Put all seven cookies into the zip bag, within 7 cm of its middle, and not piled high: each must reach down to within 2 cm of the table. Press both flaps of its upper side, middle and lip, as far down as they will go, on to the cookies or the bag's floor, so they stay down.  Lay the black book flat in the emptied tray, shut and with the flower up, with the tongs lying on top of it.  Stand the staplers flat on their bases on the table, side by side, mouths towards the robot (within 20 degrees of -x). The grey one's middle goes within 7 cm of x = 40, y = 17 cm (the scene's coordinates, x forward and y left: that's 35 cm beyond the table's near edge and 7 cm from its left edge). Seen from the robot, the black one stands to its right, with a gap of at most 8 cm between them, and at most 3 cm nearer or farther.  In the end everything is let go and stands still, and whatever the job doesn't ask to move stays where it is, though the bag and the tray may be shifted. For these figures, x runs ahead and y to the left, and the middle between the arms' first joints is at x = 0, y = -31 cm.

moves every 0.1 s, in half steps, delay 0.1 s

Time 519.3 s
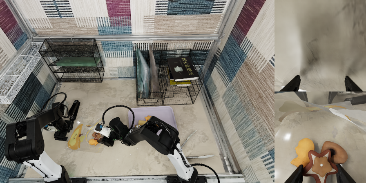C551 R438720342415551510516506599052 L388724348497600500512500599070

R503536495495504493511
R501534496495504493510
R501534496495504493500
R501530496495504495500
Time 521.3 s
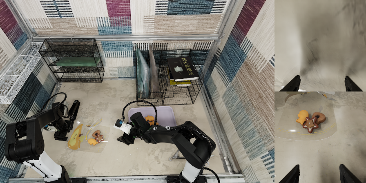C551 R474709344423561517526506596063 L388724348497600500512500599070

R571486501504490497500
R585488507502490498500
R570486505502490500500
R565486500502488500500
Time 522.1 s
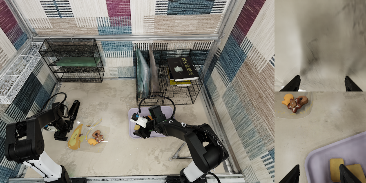C551 R497709352427566518529506595063 L388724348497600500512500599070

R558470507507486503494
R570466515507488503500
R557470510507488503500
R554474504505486503500
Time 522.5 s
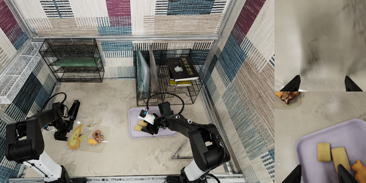C551 R508708357429568520530504595057 L388724348497600500512500599070

R557480502502486502500
R571482509502488502500
R558486503500490502500
R553488500499488504500
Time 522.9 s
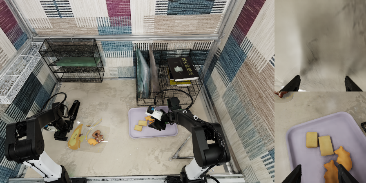C551 R519706361431569521530501595057 L388724348497600500512500599070

R551486499499488504500
R553484502499490504500
R551484501501492504500
R529484493499490506500
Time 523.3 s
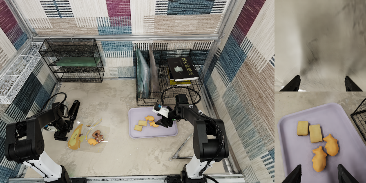C551 R528706365432571521529500596057 L388724348497600500512500599070

R509498484500490508500
R497508482500490508500
R493512485500492510500
R493514485498494511500
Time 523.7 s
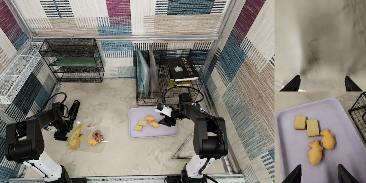C551 R530708366432571518526500596057 L388724348497600500512500599070

R493514485498496511500
R493512485500496510500
R493512485500496510500
R493512485500496510500
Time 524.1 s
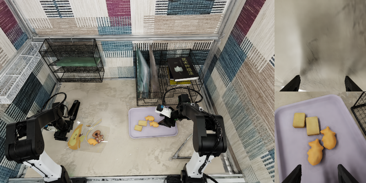C551 R530711366432571518526500597057 L388724348497600500512500599070

R493508485500496510500
R493502483498496511500
R493496483500496510500
R495494483498496511500
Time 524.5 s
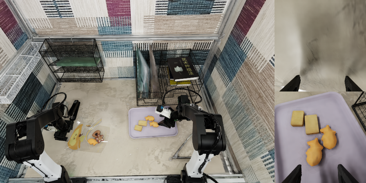C551 R530712366432571518526500597057 L388724348497600500512500599070

R494494481498496511500
R494494481498496511500
R495496483498496509500
R496496489
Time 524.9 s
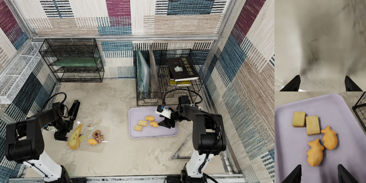C551 R530712365430569517525501597057 L388724348497600500512500599070

R497494493
R499496494
R499498496
hold
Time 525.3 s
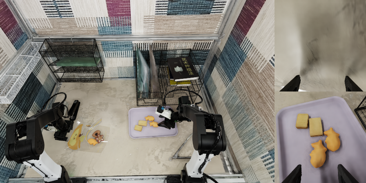C551 R529712364428568516524502597057 L388724348497600500512500599070

hold
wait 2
R492512501503502504500
R484526503504502509500
R477538506507502515500
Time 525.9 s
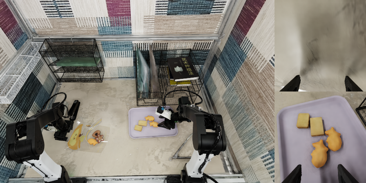C551 R529714363428567516524503597057 L388724348497600500512500599070

R473540517508502519500
R473544519508502519500
R475542521507500515500
R479536518508500513500
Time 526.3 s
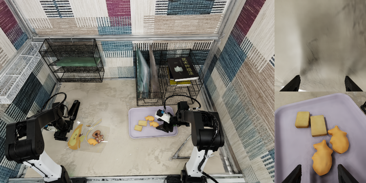C551 R526722363423561518525504597057 L388724348497600500512500599070

R483532517508500509500
R488522514507500507500
R490512512505500505500
R492508510
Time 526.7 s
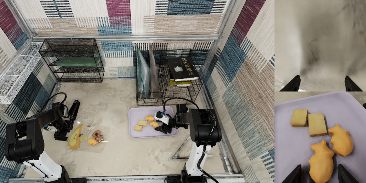C551 R525724364421558520525502597057 L388724348497600500512500599070

R493508505
R493510503498498502460
R492510501498498500460
R494508501498500500462
